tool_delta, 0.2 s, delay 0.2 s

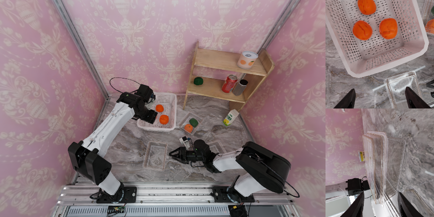R 60 726 234, -92 36 12, 36 93 -5, 51. L -84 568 397, 15 93 32, 91 0 -41, 74. Camera 798, 0 77 63, 100 0 0

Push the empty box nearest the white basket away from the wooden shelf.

R499499507500501501499 L500500500500500500501
